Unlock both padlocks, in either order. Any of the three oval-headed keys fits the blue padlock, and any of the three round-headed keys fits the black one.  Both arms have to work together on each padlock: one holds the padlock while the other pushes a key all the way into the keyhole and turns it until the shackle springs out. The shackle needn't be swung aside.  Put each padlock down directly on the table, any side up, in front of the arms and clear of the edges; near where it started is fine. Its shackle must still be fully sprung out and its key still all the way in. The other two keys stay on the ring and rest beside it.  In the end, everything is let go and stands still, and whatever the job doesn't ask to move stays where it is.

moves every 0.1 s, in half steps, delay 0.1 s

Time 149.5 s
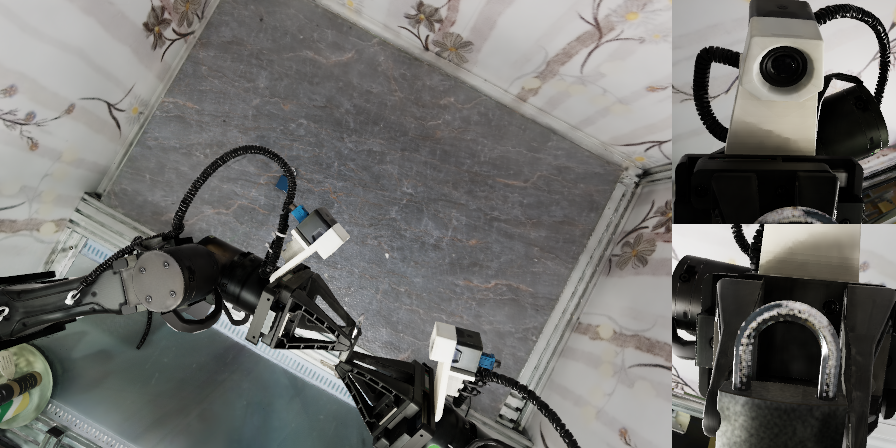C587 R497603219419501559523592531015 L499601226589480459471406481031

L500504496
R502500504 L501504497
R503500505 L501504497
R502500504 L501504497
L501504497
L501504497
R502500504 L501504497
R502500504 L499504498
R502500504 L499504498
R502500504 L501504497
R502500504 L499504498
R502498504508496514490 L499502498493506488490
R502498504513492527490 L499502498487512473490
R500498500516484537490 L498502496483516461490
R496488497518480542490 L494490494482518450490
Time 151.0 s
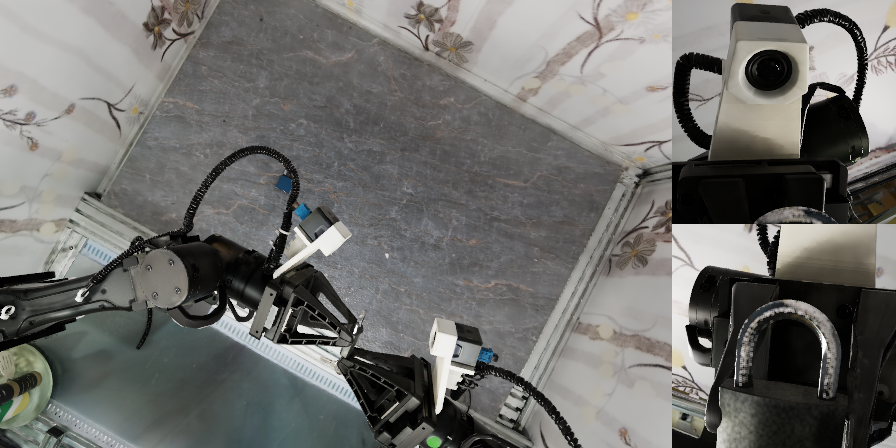C587 R498606220419491558513593533015 L500604227587473459465407486031

R494476494522478545490 L492478489482520446490
R494476494523480547490 L489480488481522444490
R495482496519478547490 L489486488480522447490
R494488497516478546490 L490492490479520448490
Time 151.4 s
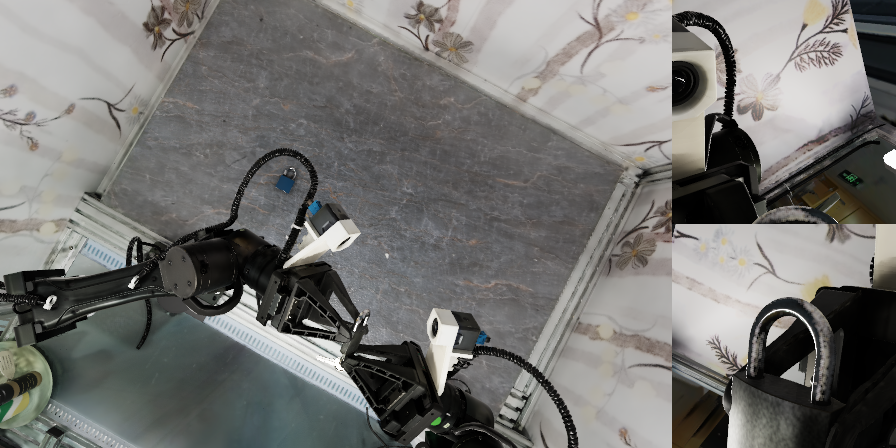C587 R498604220419465548489588547015 L501602227573449455441419496031

R495490498506482533490 L489496492483514464490
R496494500499488519490 L490502494487510480490
R497498504485500494490 L493506495492506498490
R499504507478510476490 L498510496497502506490
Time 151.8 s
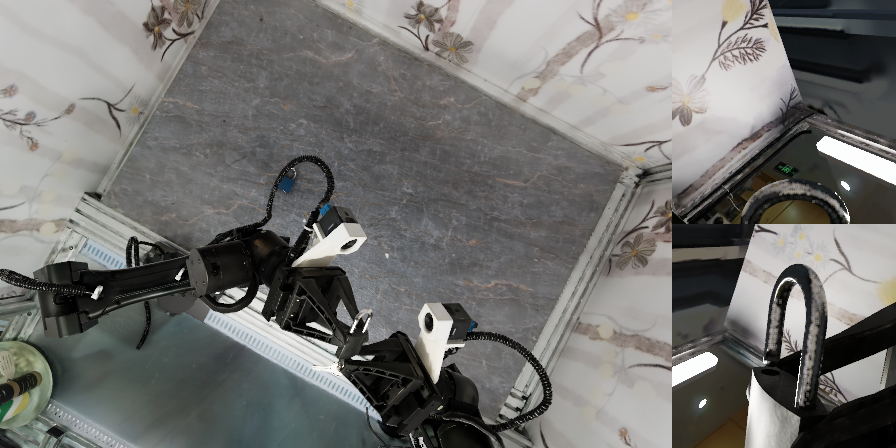C587 R497602219421452538475582552015 L500600226562436455429429503031

R498508513470516462490 L500512496499500512490
R497510511468518454490 L501512497501498515490
R499516512468522449490 L504516498503498519490
R504522512469524446490 L510522497505498522490
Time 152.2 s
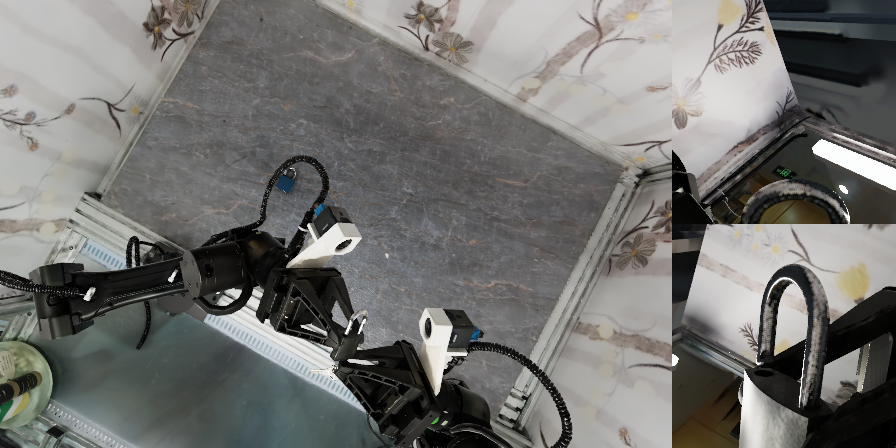C587 R495600219416470546493589544015 L498598226564437456430428502031

R508526511470526446490 L512526496506498524490
R511526508474528444490 L512526496509498525490
R512526505477528444490 L512526496509498525490
R515526506478530443490 L513528495509500525490
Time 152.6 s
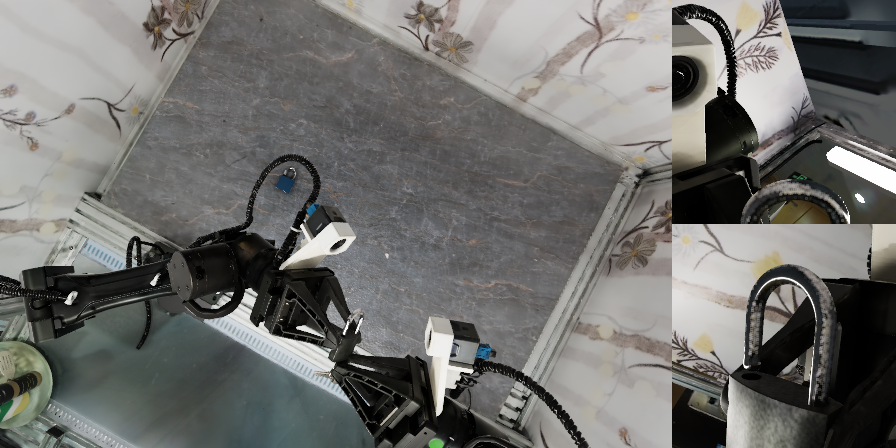C587 R495600219416497555518593532015 L498598226569441457435424499031

R515528503485524456490 L516530496508502523490
R517530502490518469490 L516532496508504519490
R516530500494512481490 L515532494506504515490
R511520499498508488490 L510522493506504511490
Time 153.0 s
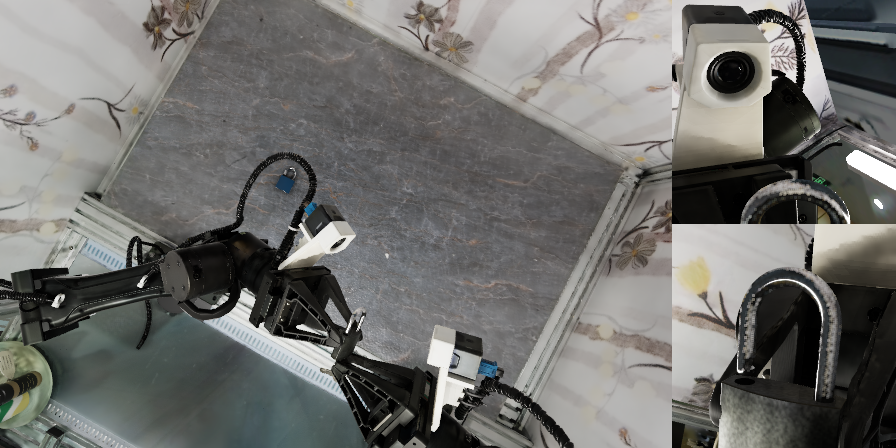C587 R497602220422513561534591525015 L499600226573447457440420498031

R506514499500504491490 L505516493504504507490
R504508500501502493490 L502512495
R502504499 L499506494
L497504495
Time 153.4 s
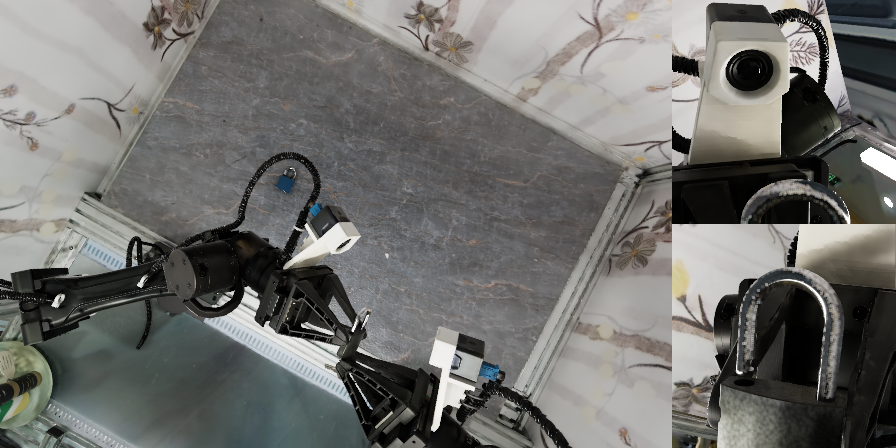C587 R497603219424516563538590523015 L500602226574450456443418497031

L498500496
L496500497
R499496503
R499496503
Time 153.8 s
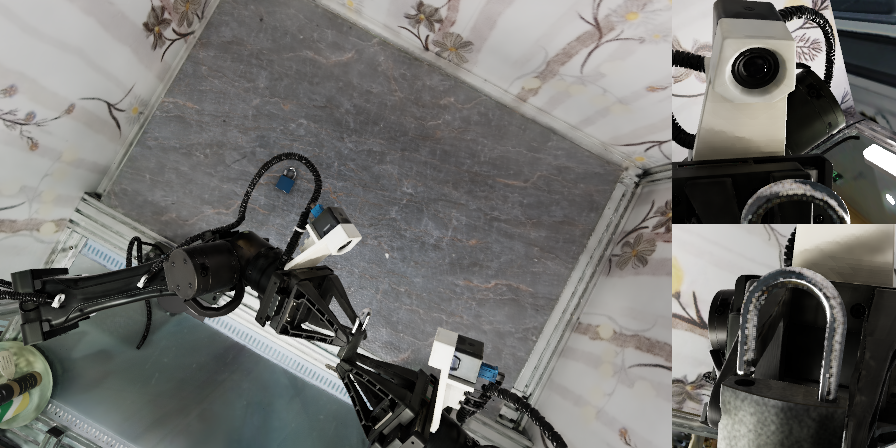C587 R497604219424517562539589523015 L500602226574450455443418497031

R499496503
R499496503
R499496503
R499496503
R499496503
R501496502
R501496502501502502530
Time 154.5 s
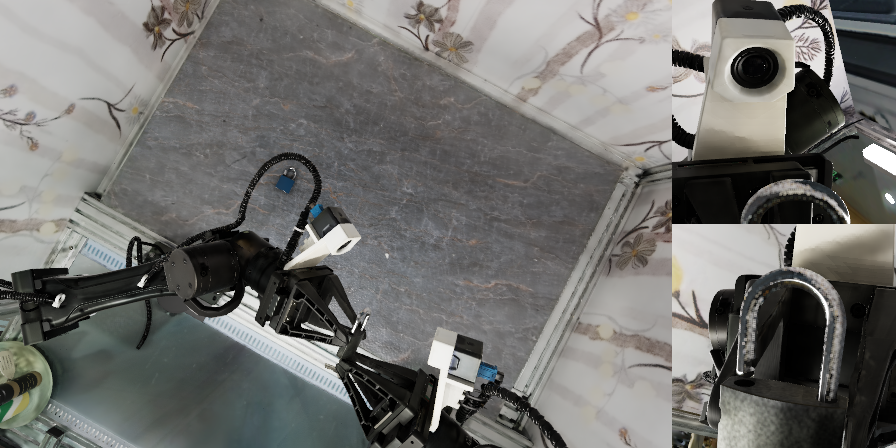C587 R497604219424517562539589523015 L500602226574450455443418497031

R501496502501500502530
R501498502500502500523 L497496499
R503506505 L492486498501500493490
R503506505 L492486498501500493490
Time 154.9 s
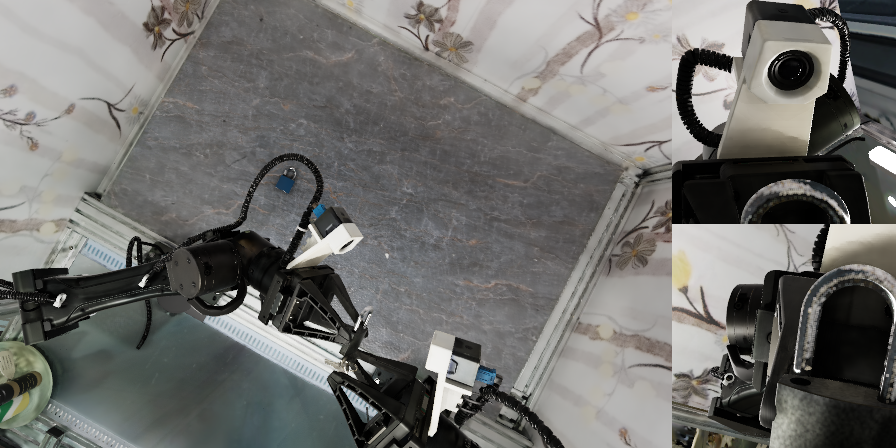C587 R496603218423515561538589526044 L501604226575452455445417498031

R505506504 L492486498501500493490
R520500498 L492486498501500493490
R535496490 L494486497502500495490
R557490476 L492486498502500495490
R572482461 L489486492503502494490
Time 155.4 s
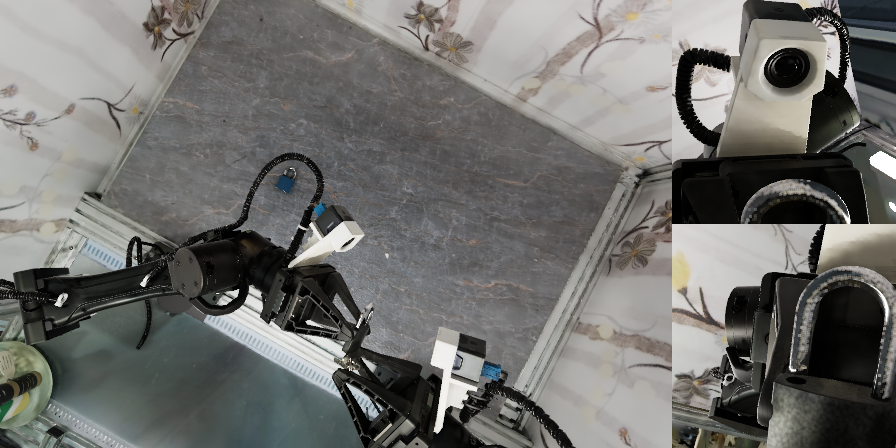C587 R501602220425516564538590522044 L501604226575452455445416498031

R548486454 L492488502509498509490
R500506432493474499500 L505490538511484524490
R470518428488466502500 L512502552515476535490
R473516428488470504500 L519520556518472542490
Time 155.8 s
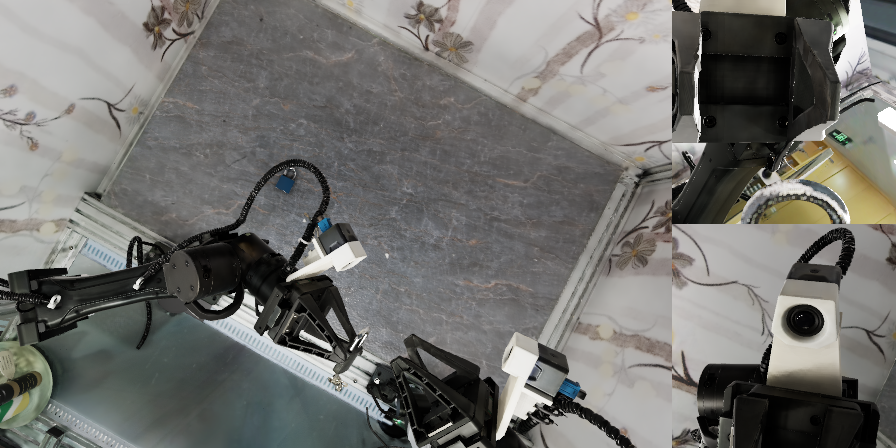C587 R512599223432515572543588522044 L498602222574461445449414493031

R477512433488474504500 L526556552520470550490
R477512433489474506500 L535586552522468557490
R469514435489474506500 L534610554523466560490
R464518438489476506500 L529620553527464558490
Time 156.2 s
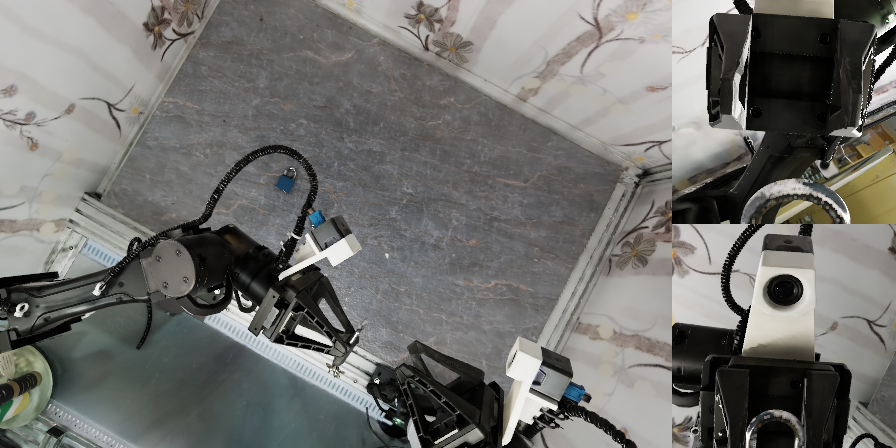C587 R514598222431515571543588523044 L500608223582484446468407480031

R463518440489476506500 L521624552530464552490
R466518441489478506500 L516622550532462546490
R469518446488478504500 L512600548529464537490
R470518448488478504500 L509594545529464532490
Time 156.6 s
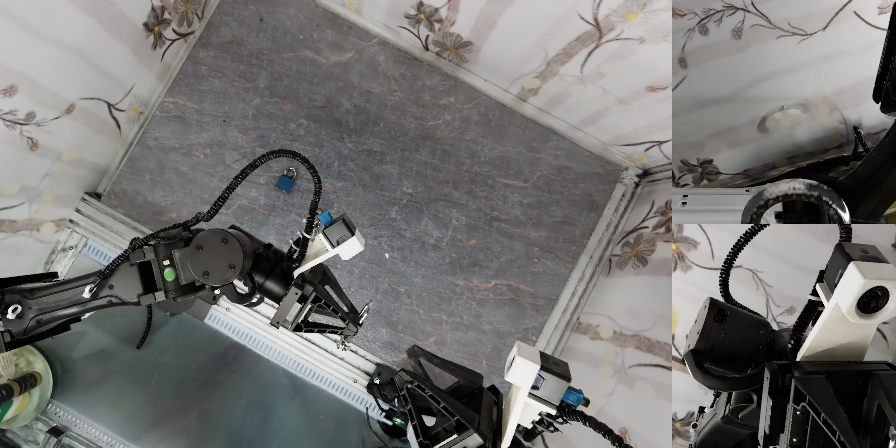C587 R513598221431515571542587524044 L502625226587509452491406466031

R470518448488478504500 L506594545532466530490
R472516453489480506500 L506592545531466528490
R477514462489484506500 L505602547531466531490
R486512478491490505500 L505614547528466535490
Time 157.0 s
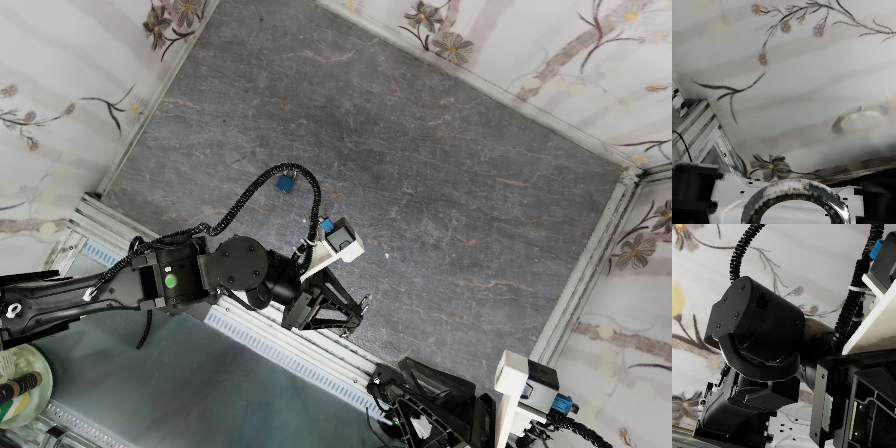C587 R510599215426515566540588525044 L503634226588524459504411455031

R493510492492494502500 L504624550527464538490
R498506501494498501500 L504630550525464539490
R500504504 L504630553527464538490
R503500505 L505632554527464538490
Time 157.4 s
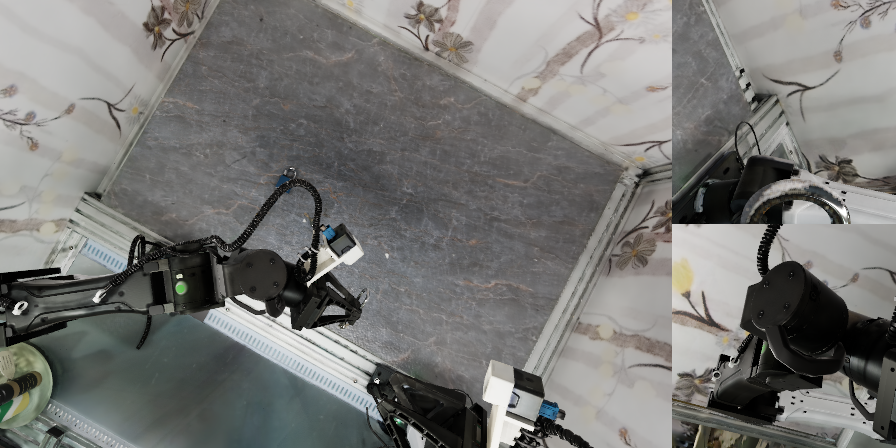C587 R509601213424516563538590523044 L503649226586539469520416449031

R502496504 L504604553523468531490
R502494499 L505606554523468533490
R502492499 L503610555524468532490
R502494499 L502624554526468536490
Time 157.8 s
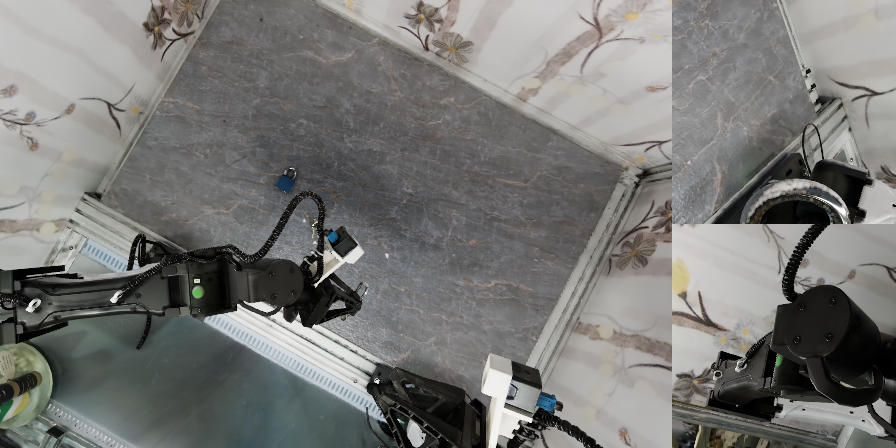C587 R509601213424517563538590522044 L504660227583550478532423446031

R502494499 L498608551523472533490
L498604556524470532490
L497604558526470531490
L495620557526468536490
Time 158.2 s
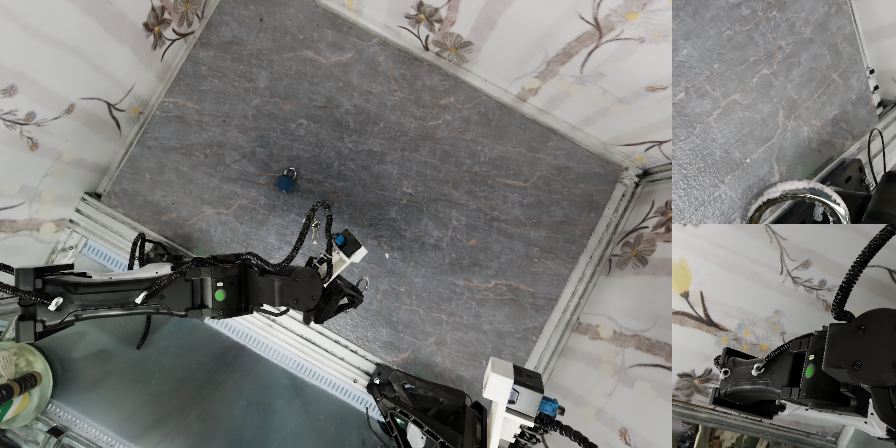C587 R509600213424516563538589523044 L505672228578561485544430443031

L493602554523470531490
L493598558523470531490
L494596560526468531490
L496610564528466535490
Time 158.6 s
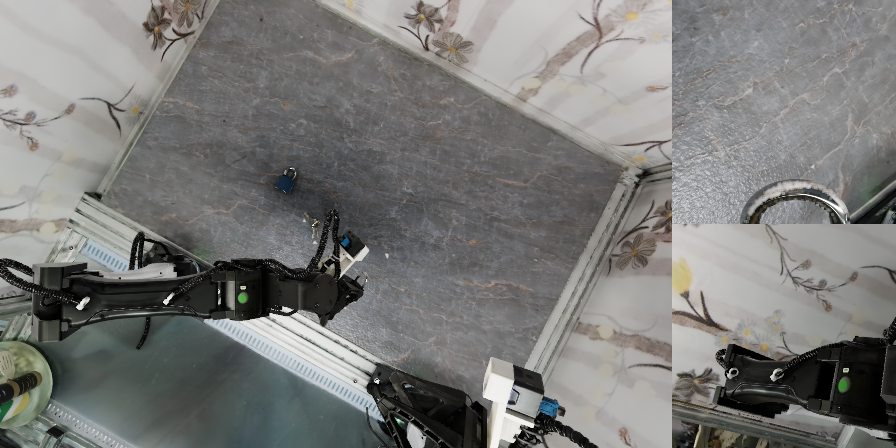C587 R509600213424516563538589523044 L506685230570571494556440443031

L494618565530464538490
L492614570530464538490
L492602573531464536490
L492596577525466539490
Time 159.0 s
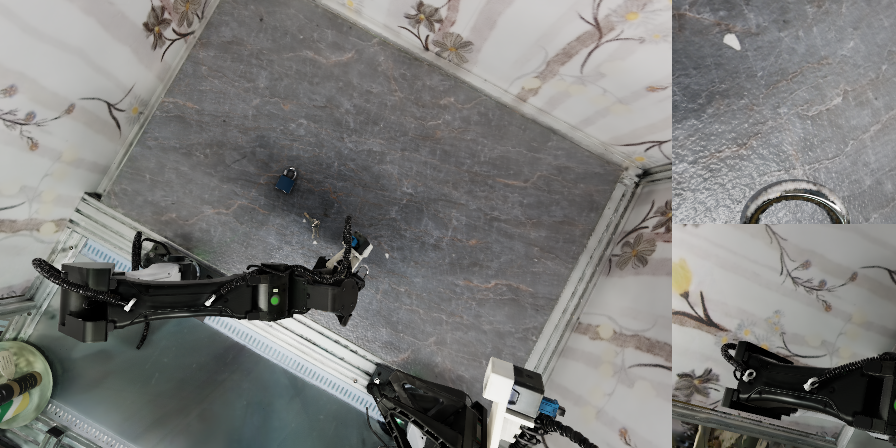C587 R509600213424516563538589523044 L507702233556583504570455444031

L495586578520466541490
L494574576507470546490
L484572575499472553490
L471572577490474558490
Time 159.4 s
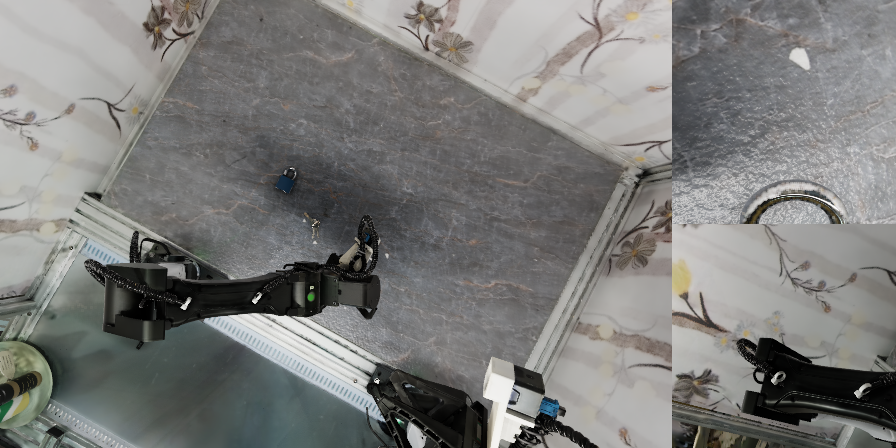C587 R509600213424516563538589523044 L512713237543590508580466451031

L462572568488480561490
L452560554490484553490
L443556547492488552490
L441550543495490550490
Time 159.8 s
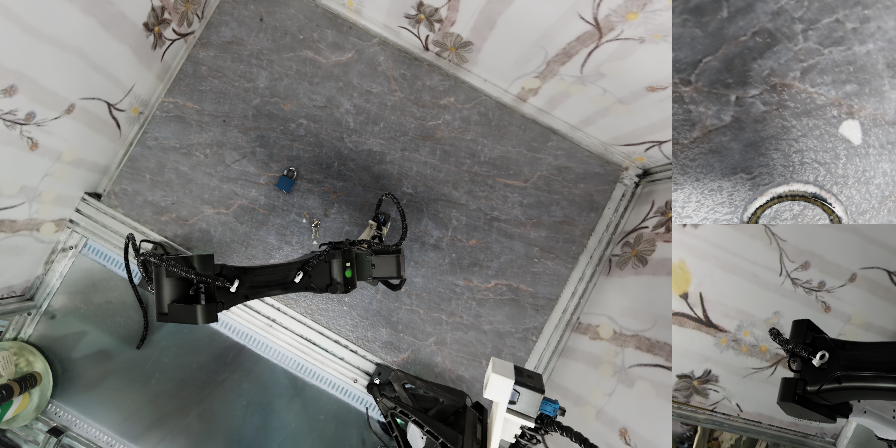C587 R509600213424516563538589523044 L515720242528596500587475458031

L446546547497490549490
L444546548498492547490
L440540549503492544490
L441536546507494542490
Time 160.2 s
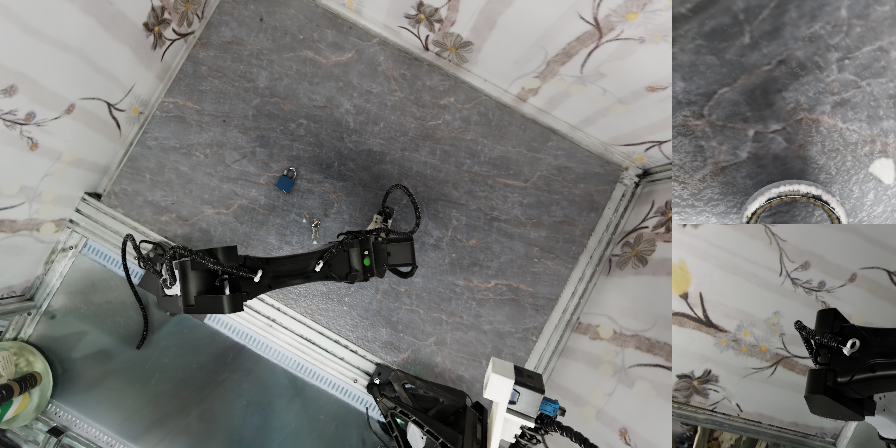C587 R509600213424516563538589523044 L517723245518598495590481461031

L442534545510494540490
L442534545511494537490
L440534549511494537490
L438530545512494535490
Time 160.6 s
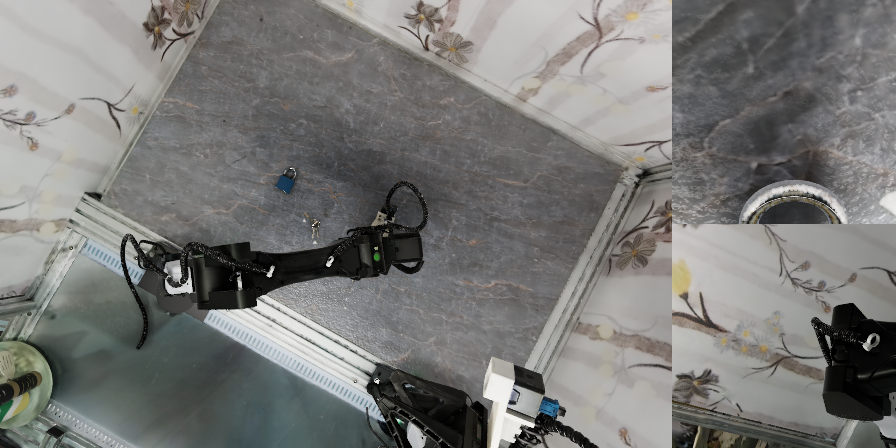C587 R509600213424516563538589523044 L517725245514599495591486461031

L440526544513494532490
L438522541512494530490
L440522540512494530490
L440522540512494530490
L440522540512494530490
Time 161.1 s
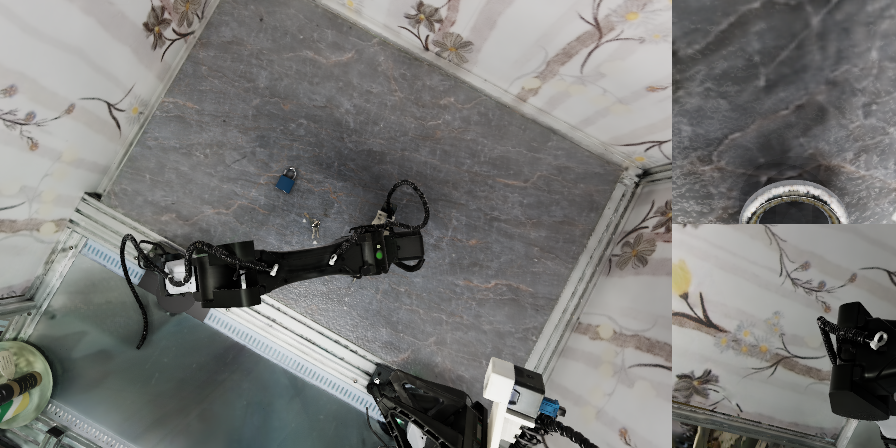C587 R509600213424516563539589523044 L517726246512599495592487462031

L445520537511496528490
L450518529512498526490
L456516519510500522490
L463516511508500519490
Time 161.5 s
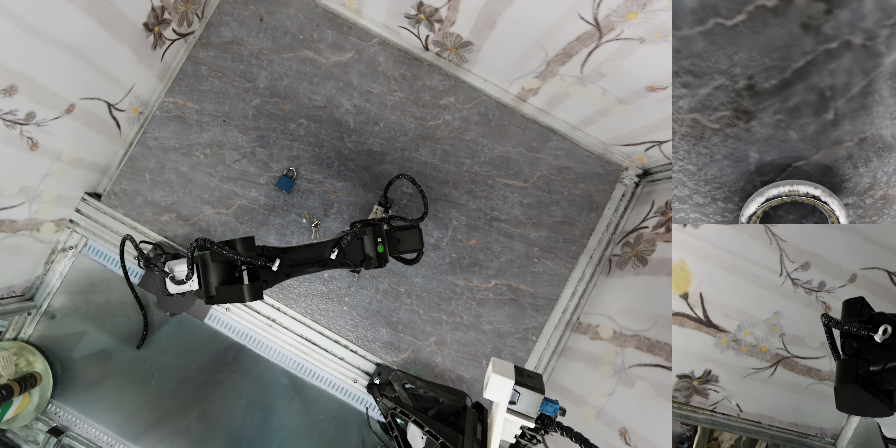C587 R509600213424516563539589523044 L514726250506600498593493463031

L470516507506500515490
L475516504504500512490
L483514502502500508490
L487514500501500506490
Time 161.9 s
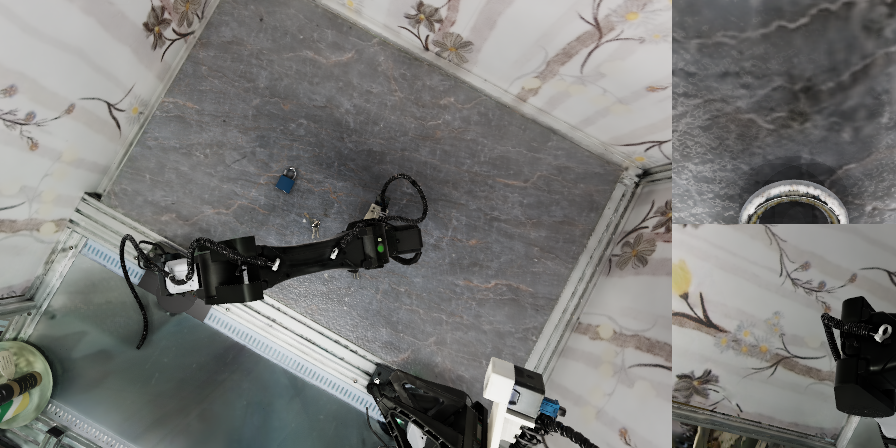C587 R509600213424516563539589523044 L512727251502600500593498463031

L488514499
L490512499
L490512499
L491512500
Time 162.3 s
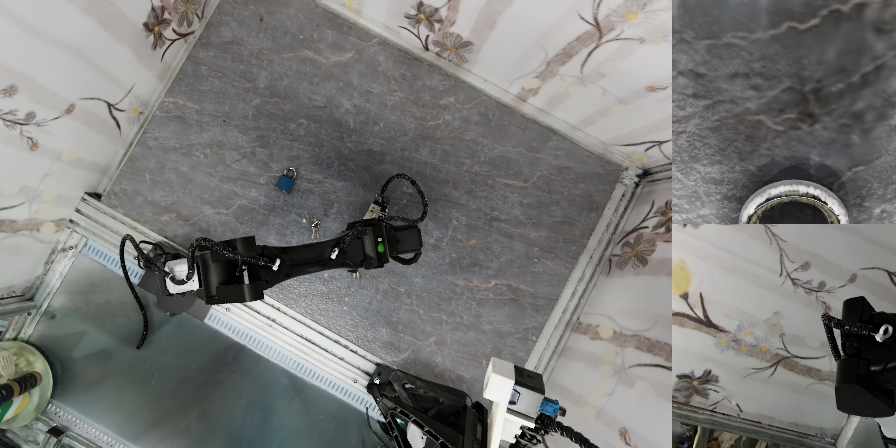C587 R509600213424516563539589523044 L511727251501600500593499463031

L491512500
L493512499
L492512498
L493512499
L493512499
L492512498
L493512499
L493512499
L496508505
L496506509
L498504508
L500506513
L505508518
L506508515
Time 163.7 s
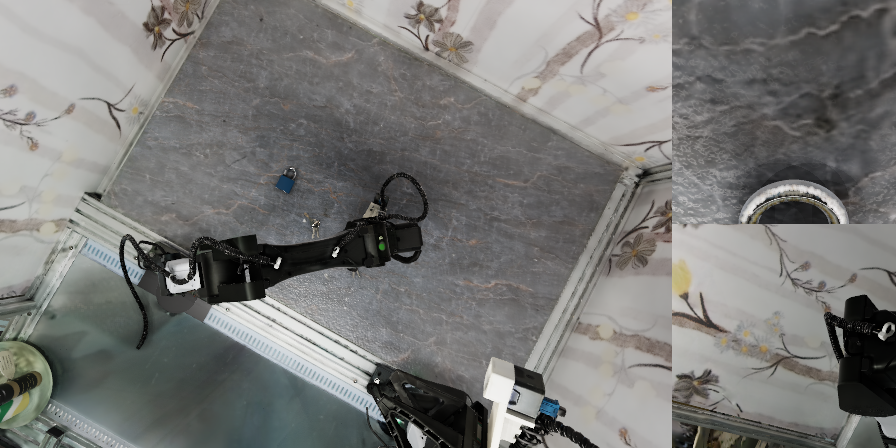C587 R509600213424516563539589523044 L510727252499600500593501463031

L510510518
L512510518
L513510516
L514510513
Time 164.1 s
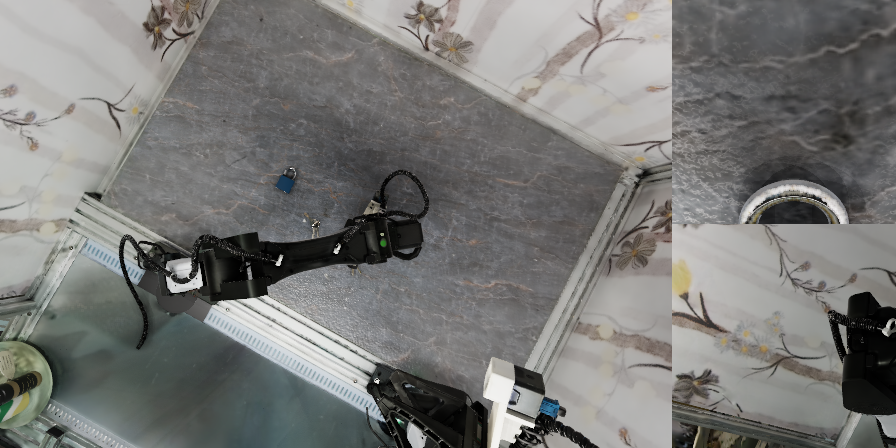C587 R509600213424516563539589523044 L510727253497600500593502463031

L515510510501498493490
L515508510501498493490
L516508509501498493490
L516508509501498493490
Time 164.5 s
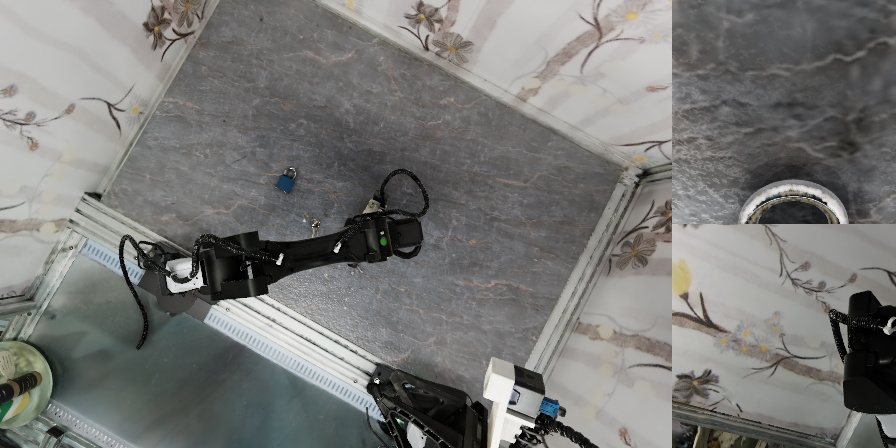C587 R509600213424516563539589523044 L510727253497600500593503462031

L516508509501498493490
L516508509501498493490
L516508509501498493490
L516508509501498493490
L516508509501498493490
L515508508501498493490
L515508508501498493490
L515500508501498493490
L515494508501498493490
L520494512501498493490
L524494514501498493490
L527496517501498493490
L531498520501498490490
L535500522501498490490
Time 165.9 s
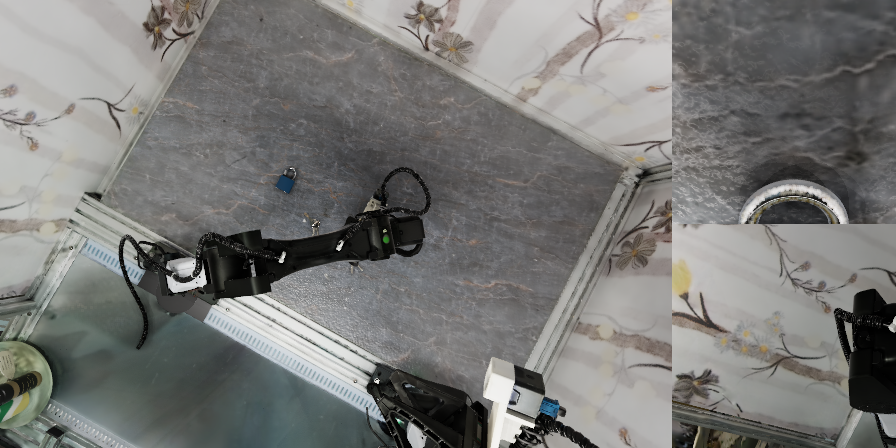C587 R509600213424516563539589523044 L510727254494600499592505462031

L536502524502498487490
L538504525501498486490
L538506525503498485490
L539506522503498485490
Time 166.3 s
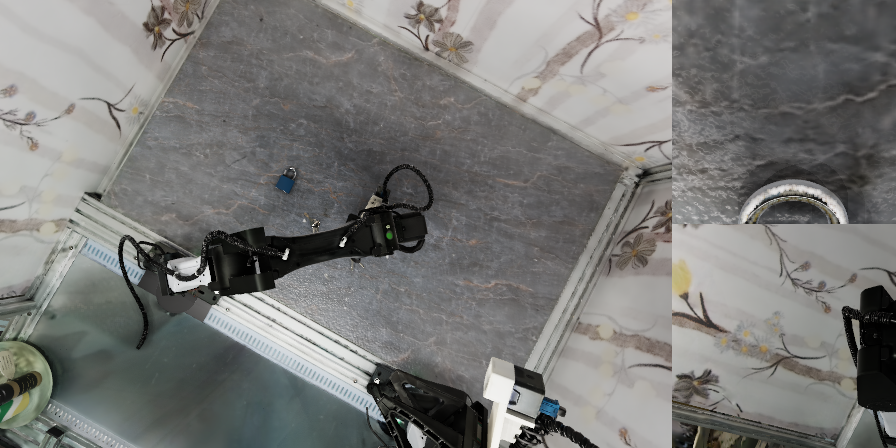C587 R509600213424516563539589523044 L510728256493600499593506463031

L538502516503498485490
L537500510500498484490
L535500506499498485490
L536498503498498483490
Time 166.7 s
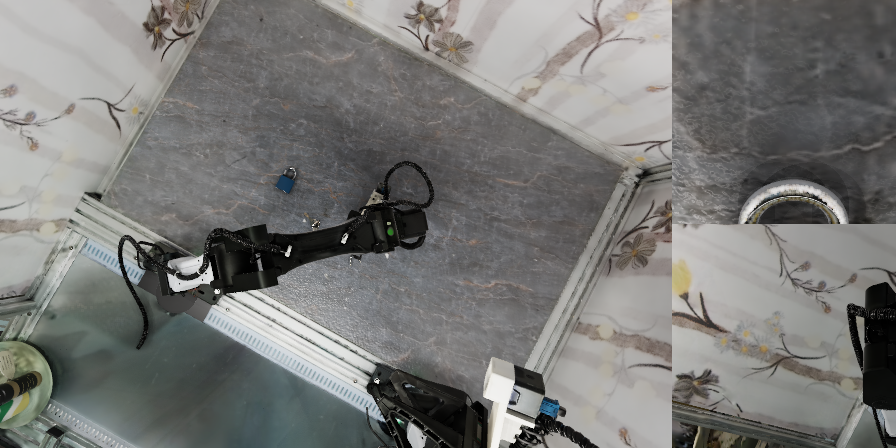C587 R509600213424516563539589523044 L511729258493600501592507462031

L534498504496498484490
L536498503496498484490
L536498503496498484490
L533500502497498486490
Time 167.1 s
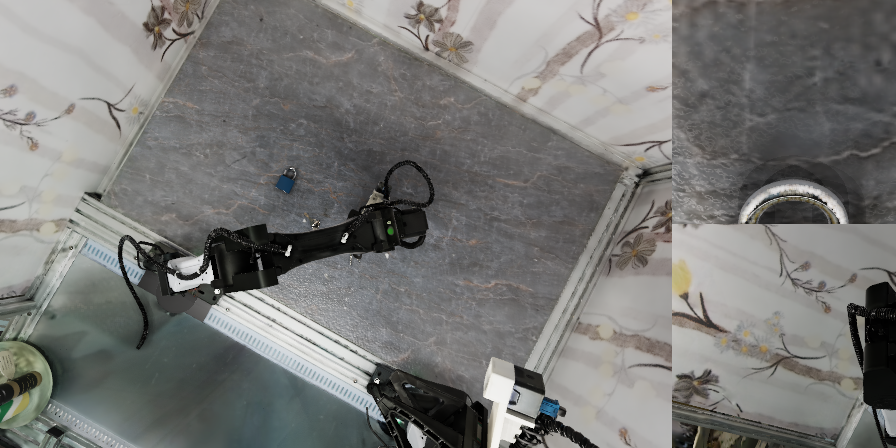C587 R509600213424516563539589523044 L511729259494600501592507462031

L531498499497498486490
L528498496498498488490
L524498494496498488490
L519498492495500491490
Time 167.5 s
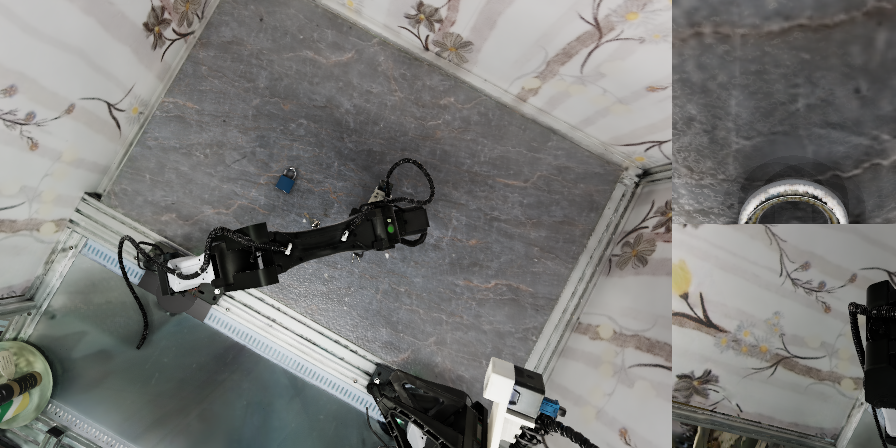C587 R509600213424516563539589523044 L513729259496600502593504463031

L514498492496500493490
L511498492497500495490
L511498492497498495490
L511498492497500495490
L511498492495500496490
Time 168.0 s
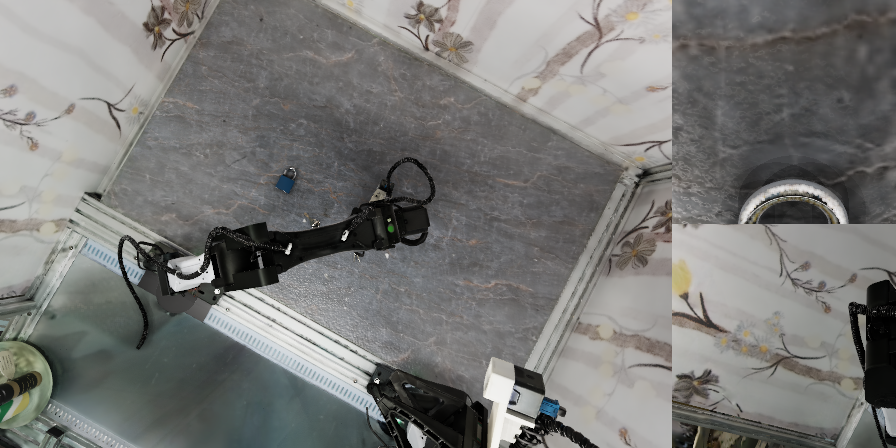C587 R509600213424516563539589523044 L513729260497600502593503463031

L509498491
L507498492
L506498490
L505498493
L503500494
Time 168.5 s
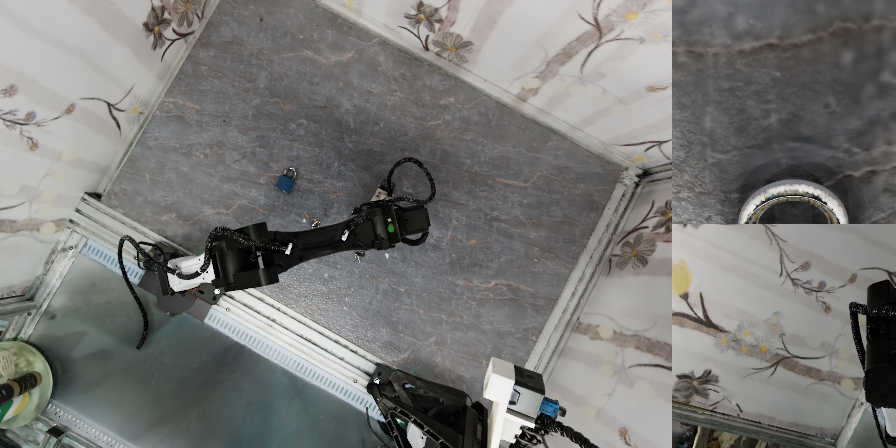C587 R509600213424516563539589523044 L514729260498600501593502463031

L502498492
L499500494
L499498494
L499500494
L497500495
L497500495
L497500495
L497500495
L498500496
hold
R506518499507496487500
R514536497513490473500
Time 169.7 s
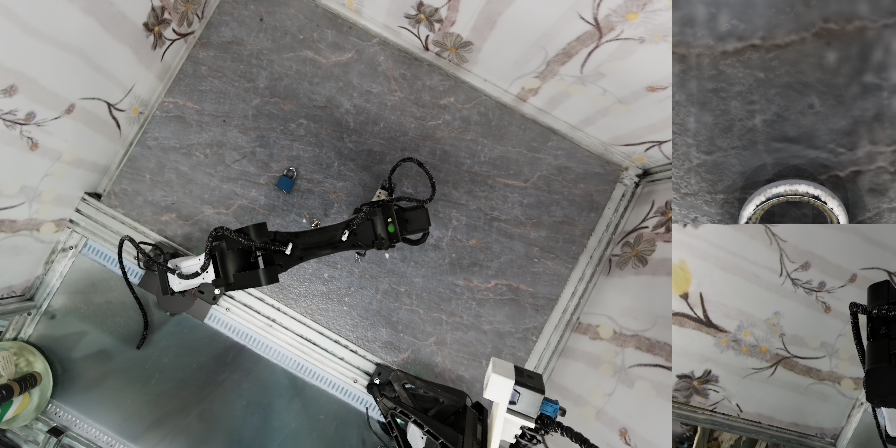C587 R509600213424516563540589525044 L515729259499600501593501463031

R519560497516486462500
R518578495516480457500
R514596492513478457496
R513604491514476458500
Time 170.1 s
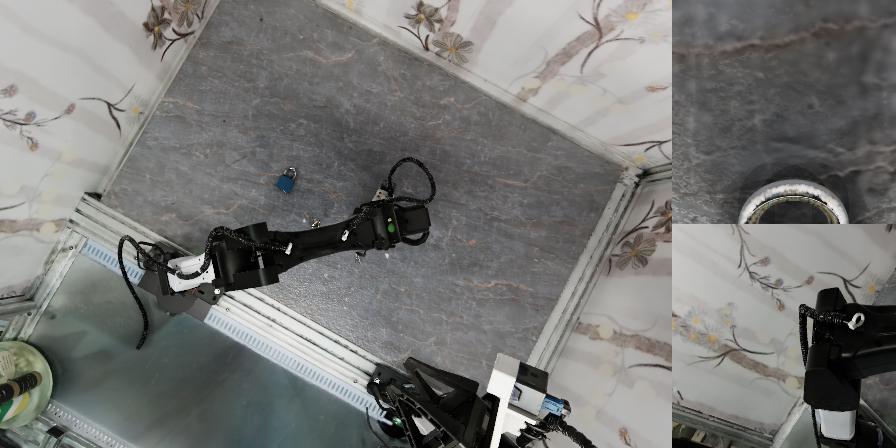C587 R514608215427526563556575534043 L515729259499600501593501463031

R506588490508478468500
R507584492509480470500
R509586495510480472500
R511588499508484473500
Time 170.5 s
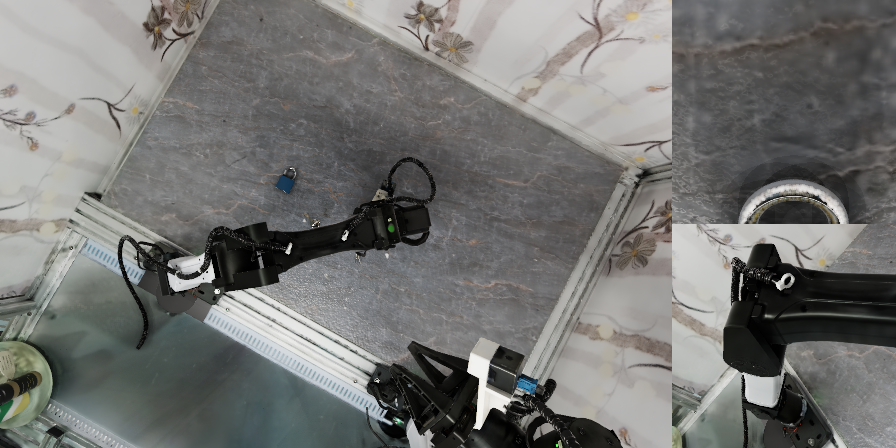C587 R517621217428536559565562543041 L515729259499600501593501463031

R511590499508484473500
R513590500512486471500
R514592501512488471500
R517594507512488468494
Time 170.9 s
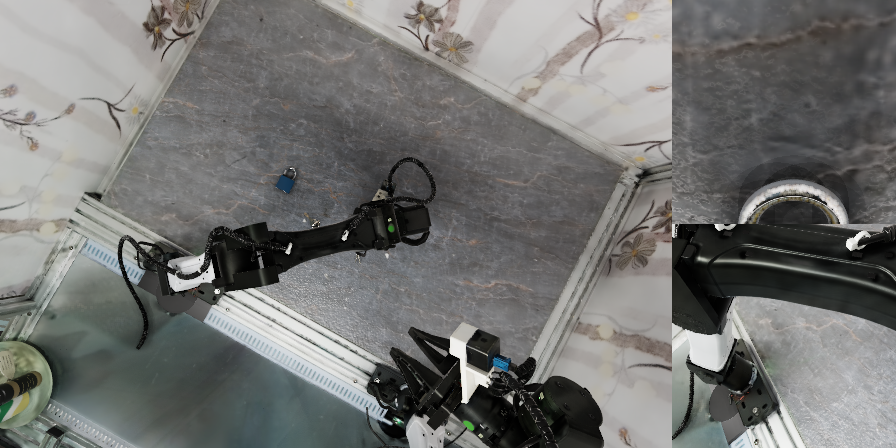C587 R519635218429543556570551550041 L515729259500600500593501463031

R517592511514488467494
R518592513515488469500
R518594513513488470500
R517594514515488469500
